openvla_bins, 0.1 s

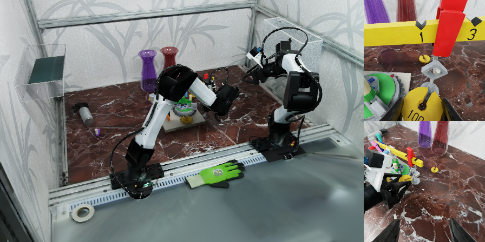R 294 -202 1343, -76 15 63, 48 -52 70, 60. L 116 -107 1427, -31 -30 90, 93 -27 23, 47. Camera 861, 0 -80 -60

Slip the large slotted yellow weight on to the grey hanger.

128 128 128 128 128 128 165 128 128 128 128 128 128 5
